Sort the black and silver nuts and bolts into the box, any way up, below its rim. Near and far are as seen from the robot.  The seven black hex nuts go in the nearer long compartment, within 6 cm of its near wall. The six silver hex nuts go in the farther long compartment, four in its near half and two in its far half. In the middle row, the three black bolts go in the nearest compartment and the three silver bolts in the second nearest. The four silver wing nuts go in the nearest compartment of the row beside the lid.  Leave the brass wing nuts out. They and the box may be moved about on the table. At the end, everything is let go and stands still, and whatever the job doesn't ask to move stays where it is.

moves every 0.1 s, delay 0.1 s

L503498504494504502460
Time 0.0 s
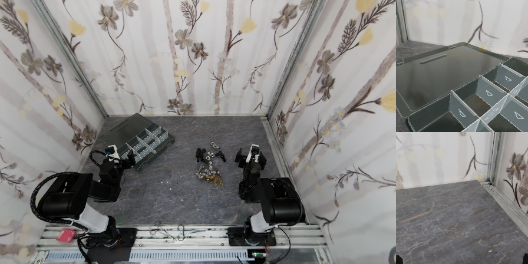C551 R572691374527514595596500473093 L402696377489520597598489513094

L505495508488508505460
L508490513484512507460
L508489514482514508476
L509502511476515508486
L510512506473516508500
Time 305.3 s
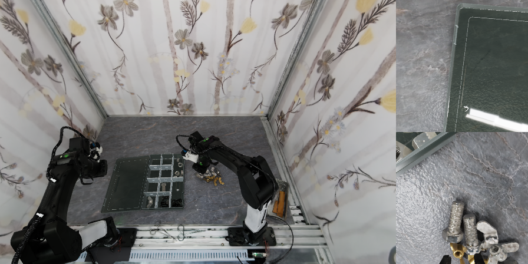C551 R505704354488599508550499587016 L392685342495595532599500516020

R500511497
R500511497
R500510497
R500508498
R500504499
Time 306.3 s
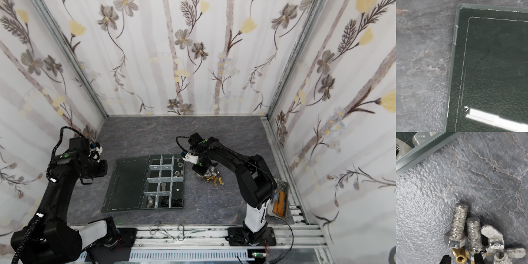C551 R505707353488599506549501587023 L392685342495595532599500516020

R486522506500518499507
R487521506501518499500
R491514505502513500500
R494509506503509500500
R497507505503506499500
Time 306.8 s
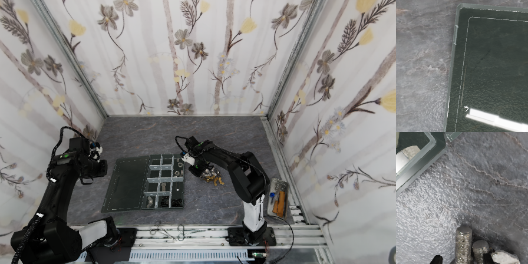C551 R501714354488599507563502578030 L392685342495595532599500516020

R497508504502504499500
R498509503502503498500
R498509502502502498500
R498509502
R498508502
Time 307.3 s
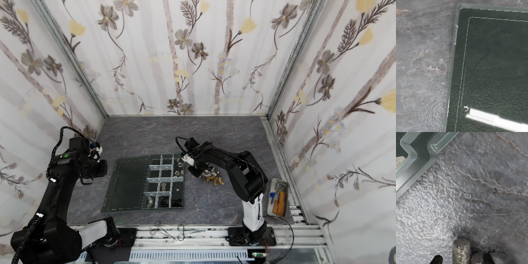C551 R500718355488599507565502576030 L392685342495595532599500516020

R498508502
R499509502
R499509502
R498509502
R501507499
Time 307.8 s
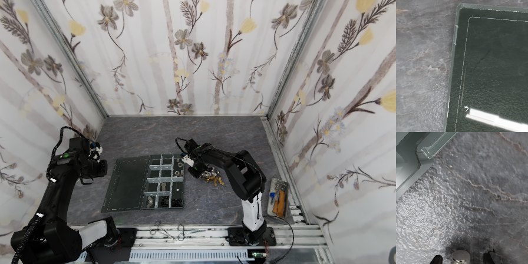C551 R500721356488599508565502576030 L392685342495595532599500516020

R503504497
R504502497
R502499498
R502498499
R502498499
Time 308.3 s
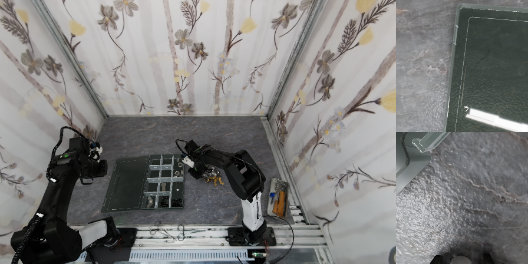C551 R500722355488599508565502576030 L392685342495595532599500516020

R502498499
R502498499
R502498499
R502498499
R502498499
R501498499
R501498499
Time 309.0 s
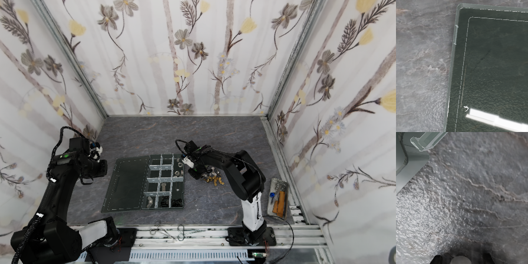C551 R501722355490599509566500575030 L392685342495595532599500516020

R501498499
hold
hold
hold
R499498501
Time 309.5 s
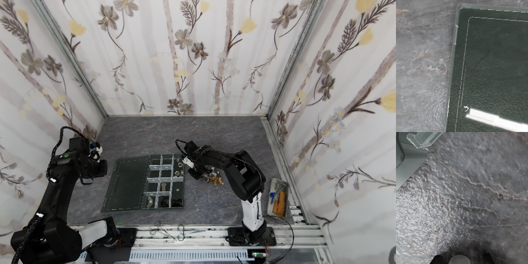C551 R501722355490599509566499575030 L392685342495595532599500516020

R499498501500500501470
R498499501500500501470
R498499501500500501485
R498499502500500502485
R498499502500500502485
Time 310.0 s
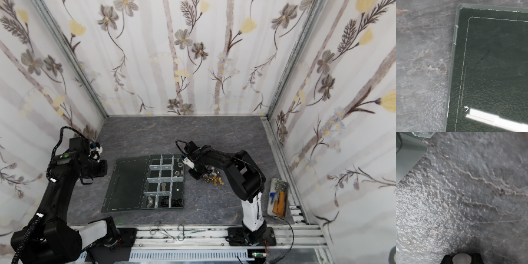C551 R501722355491599508566500575015 L392685342495595532599500516020

R498498502
R498499502
R498499501
R498499501
R498499501
R498499501
R498499501
R498499501
hold
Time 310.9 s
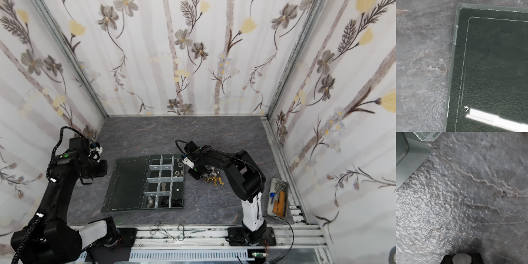C551 R501722355490599508566500575015 L392685342495595532599500516020

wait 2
R500488501
R500476501
R495465499501502499490
R490457498501505498490
R485460494501511496490
R482465488500516494490
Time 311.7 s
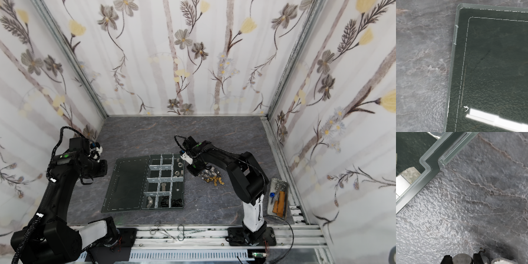C551 R498712356488599511567500574015 L392685342495595532599500516020

R481474483499522492490
R481480483499526491490
R480488485500529490490
R480497486500531489490
R481505486501531488490
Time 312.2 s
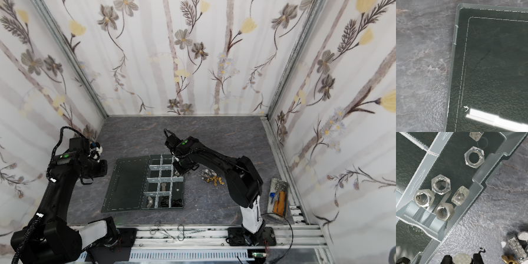C551 R483697350493598516584497555015 L392685342495595532599500516020

R481506487502532488490
R480506488504531489490
R480506489505530489490
R492508493504523490490
R495510494503521490490
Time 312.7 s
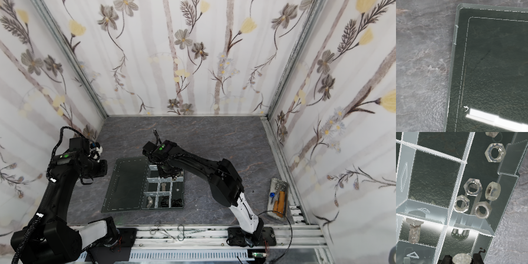C551 R468695344502598520596492527015 L392685342495595532599500516020

R498512495503518490490
R494511497504516490490
R498513498504512490490
R500514496503510490490
R503515498503508490490
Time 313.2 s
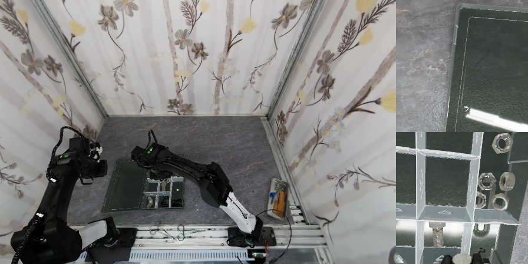C551 R464696342508597521599490511015 L392685342495595532599500516020

R502515500503508491490
R502516500503506491490
R501516499503506491490
R501516499503505491490
R501515500503505492490
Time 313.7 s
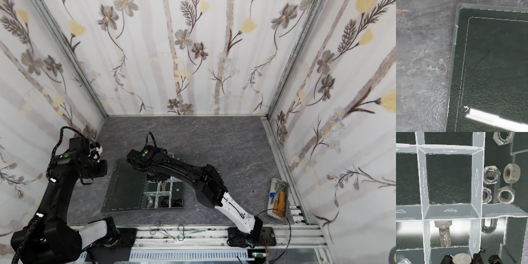C551 R461697341511597521599488503015 L392685342495595532599500516020

R505514501503503492490
R507513502503502492490
R508512503503502492490
R508512503502501492490
R508512503502501492490
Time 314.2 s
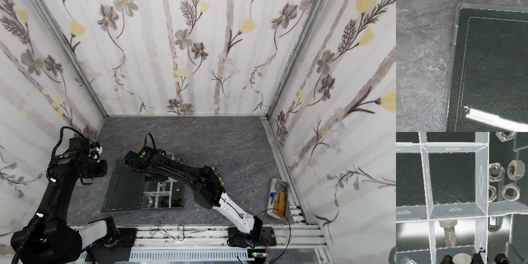C551 R460698340511597522599488500015 L392685342495595532599500516020

R508512503502500491490
R506511502502500493490
R504507501501500495490
R503502501
R502500501
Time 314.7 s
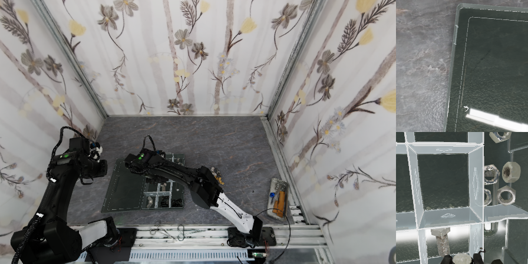C551 R462701341518596523598481500015 L392685342495595532599500516020

hold
hold
hold
hold
R499509499
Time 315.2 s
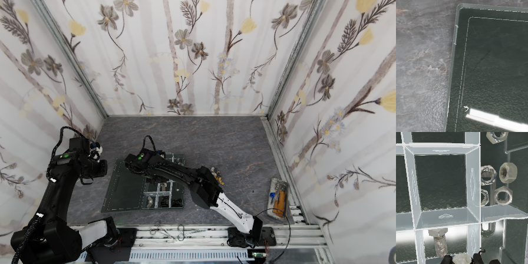C551 R462701341519595523598481500015 L392685342495595532599500516020

R499517498
R500523499
R499521499
R495513501502500504490
R494504501502500505490
R495501501502500504490
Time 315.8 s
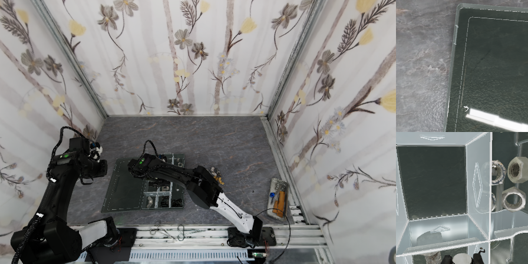C551 R463711340522595522597477500015 L392685342495595532599500516020

R497499501502500504490
R499500500501500504490
R501502499501500503490
R500498500502500504490
R498494501502500505490
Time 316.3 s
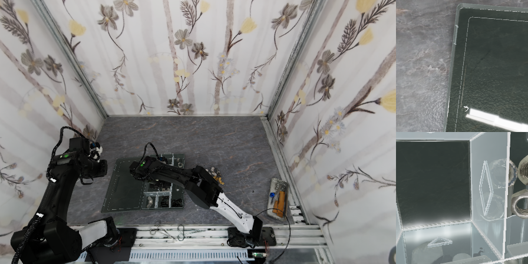C551 R464716340523595521597477500015 L392685342495595532599500516020

R497490502502500505490
R497486502502500505490
R497485502502500505490
R498485501502500505490
R498485501502500505490
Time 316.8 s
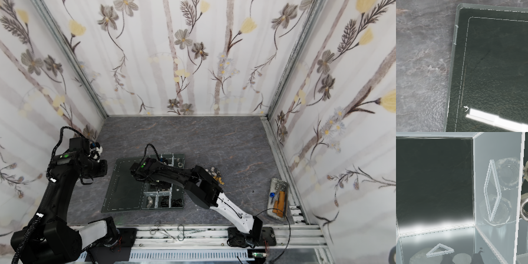C551 R464717340522595522597477500015 L392685342495595532599500516020

R499485501502500504490
R498485501502500504490
R498489501501500503490
R500496501
R501502500
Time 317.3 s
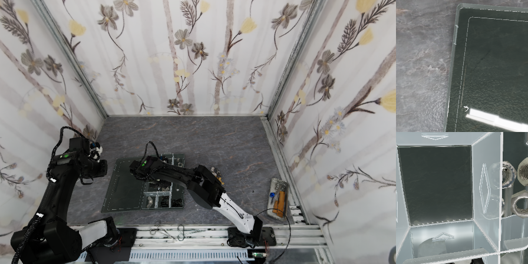C551 R463712340518595524598482499015 L392685342495595532599500516020

R501504499
R500504499
R500503499
R500503500
R500503500
R500503500
R500503499
R500503499
R500503499
R500502500500500500514
R500502500500500500505
R500502500
